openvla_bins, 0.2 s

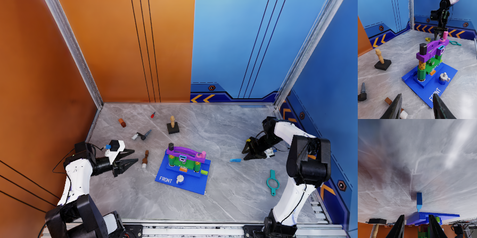R 332 182 923, -48 59 65, 3 75 -66, 30. L -187 152 755, 86 -18 48, 46 67 -58, 44. Camera 872, -1 -66 -75

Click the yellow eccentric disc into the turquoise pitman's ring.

144 107 136 141 125 82 83 128 128 128 128 128 128 122
